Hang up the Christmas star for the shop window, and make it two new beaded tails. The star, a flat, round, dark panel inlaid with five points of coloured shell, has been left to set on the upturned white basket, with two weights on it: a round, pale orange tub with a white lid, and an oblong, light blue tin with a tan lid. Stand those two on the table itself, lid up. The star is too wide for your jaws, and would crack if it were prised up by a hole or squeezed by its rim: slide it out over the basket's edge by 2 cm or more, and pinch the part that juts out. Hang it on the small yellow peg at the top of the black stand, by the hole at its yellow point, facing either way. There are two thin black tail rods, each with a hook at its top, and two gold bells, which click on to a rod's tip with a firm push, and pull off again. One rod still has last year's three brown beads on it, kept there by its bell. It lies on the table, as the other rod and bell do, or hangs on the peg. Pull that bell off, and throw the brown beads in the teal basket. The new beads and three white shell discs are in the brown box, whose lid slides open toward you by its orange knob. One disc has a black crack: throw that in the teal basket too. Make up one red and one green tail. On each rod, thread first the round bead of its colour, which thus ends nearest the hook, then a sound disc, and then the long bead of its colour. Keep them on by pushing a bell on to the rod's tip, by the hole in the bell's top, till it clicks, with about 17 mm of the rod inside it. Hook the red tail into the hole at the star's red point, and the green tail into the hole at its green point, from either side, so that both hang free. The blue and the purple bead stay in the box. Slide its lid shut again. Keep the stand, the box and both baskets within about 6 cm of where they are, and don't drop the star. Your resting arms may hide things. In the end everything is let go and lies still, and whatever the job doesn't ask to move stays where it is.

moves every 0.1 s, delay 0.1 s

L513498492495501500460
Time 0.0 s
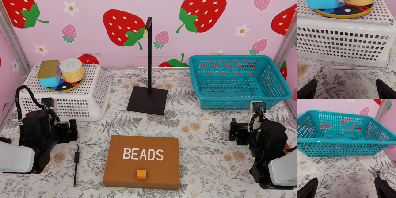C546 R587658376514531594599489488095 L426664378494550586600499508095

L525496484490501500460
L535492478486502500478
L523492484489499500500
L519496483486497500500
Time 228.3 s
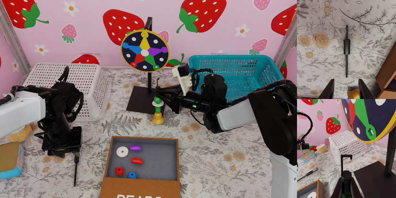C546 R509641393410507542543523587014 L443662344500600501599500514039

R486489511524496502490
R494490512518497502490
R499492511512498501490
R503494509507499501490
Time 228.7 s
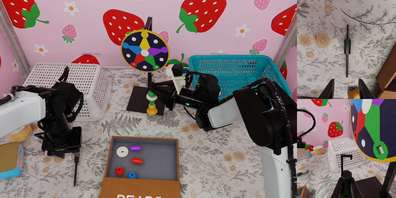C546 R504640398408497539539505592014 L443662344500600501599500514039

R503496506504500500490
R505498507
R506501508
R506503509
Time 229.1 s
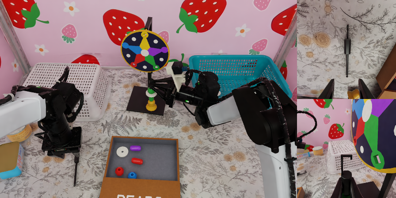C546 R504638399407495537537500593014 L443662344500600501599500514039

R506504510
R505505509
R504505506
R503506503
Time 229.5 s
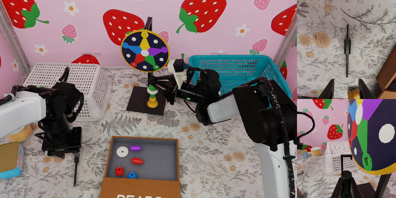C546 R505637402407494537537498593014 L443662344500600501599500514039

R502506502
R502507501
R502507502
R502506502
R502506502
R502504501
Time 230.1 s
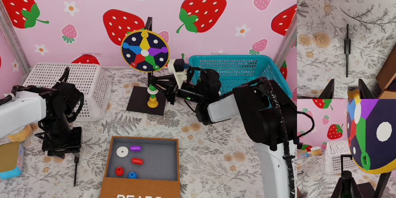C546 R506637402407494537537499593014 L443662344500600501599500514039

R501503501
hold
hold
hold
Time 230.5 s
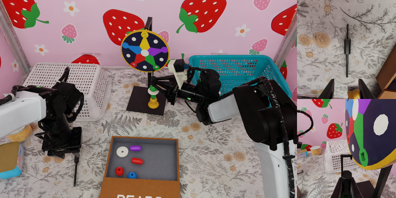C546 R506638403407495537537500593014 L443662344500600501599500514039

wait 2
R501499501
R502499502
R503499503
R503499505
R503499505
R502499504
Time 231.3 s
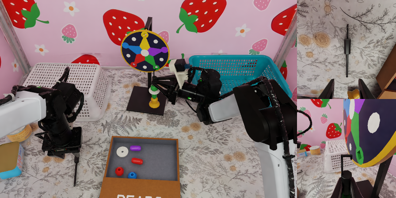C546 R507639404408495538538500592014 L443662344500600501599500514039

R501499502
hold
hold
hold
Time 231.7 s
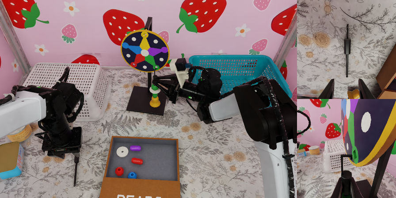C546 R508639405408495538538500592014 L443662344500600501599500514039

hold
R500498500
R500498501
hold
hold
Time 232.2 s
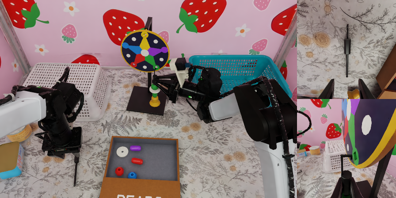C546 R507638405407495538538500593014 L443662344500600501599500514039

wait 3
R501500501
R501501502
R501501503
R501501504
R501500502
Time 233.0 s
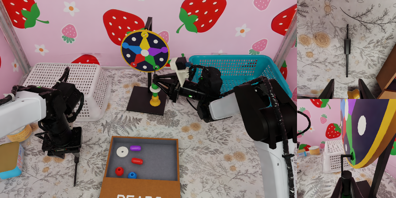C546 R508638406407495538538500593014 L443662344500600501599500514039

hold
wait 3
R500499501
R501499503
R501499504
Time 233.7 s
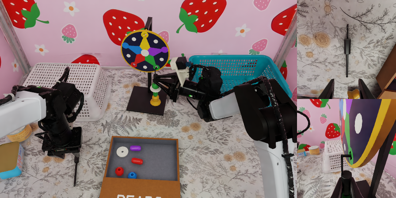C546 R508638406407495538538500593014 L443662344500600501599500514039

R502500504
R502502504
R501502504
R501502503
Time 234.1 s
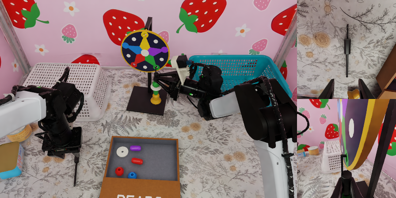C546 R509638407407495538538500593014 L443662344500600501599500514039

R500501502
R500502500
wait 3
R500503501
R500503501
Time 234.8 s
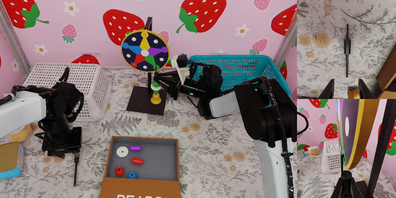C546 R509638408407495538538500593014 L443662344500600501599500514039

R500503501
R500502501
R499500501
R497501500
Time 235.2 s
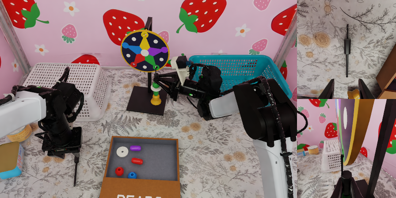C546 R509639408407496538538501593014 L443662344500600501599500514039

R495501500
R493502500
R492502500
R491503500
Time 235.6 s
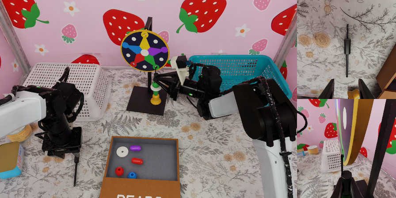C546 R508639409407495538538501593014 L443662344500600501599500514039

R492503499
R493502500
R496501501
R497501501
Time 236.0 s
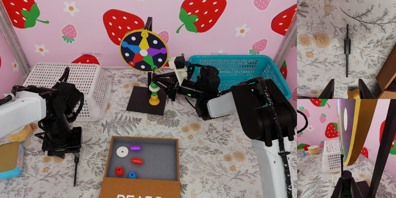C546 R507640408407495537537501593014 L443662344500600501599500514039

R497501501
R497501501
R497501501
R498501500
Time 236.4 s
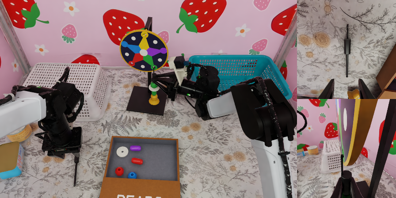C546 R507640409407495538538501593014 L443662344500600501599500514039

hold
hold
hold
hold
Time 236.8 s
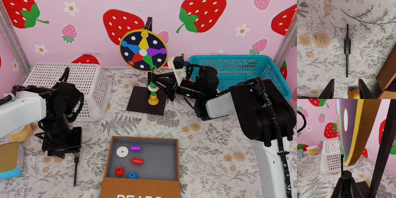C546 R506640409408495538538501592014 L443662344500600501599500514039

R500501499500499500531 L501509499500500500484
R500501499500499500531 L502519499500500499484
R500500499500499500524 L503528498499501499491
L502533496
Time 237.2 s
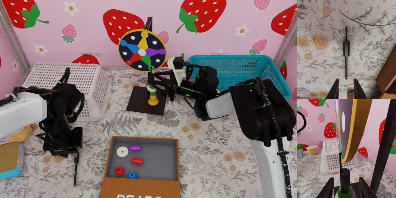C546 R506640409408495538538501592044 L443664345500600501599500513024

L502531497
L502528499
R509498497 L501524500
R518497495 L501522501
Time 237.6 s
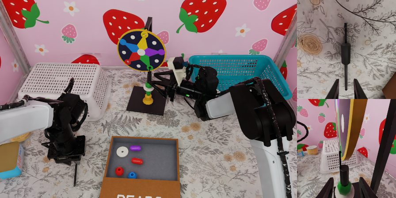C546 R506640409408495538538501592044 L444673344500600499599500513024

R516498494 L500515500
R520497492 L500513499
R518493490 L499511498
R516490488 L499512496
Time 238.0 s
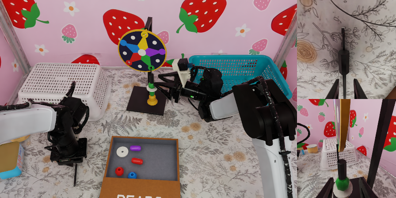C546 R511643408408496538538501592044 L444677345500600501599500513024

R512485490 L499511495
R510480492503500501500 L499508494
R510478492503500501500 L499506495
R511480491 L498505494
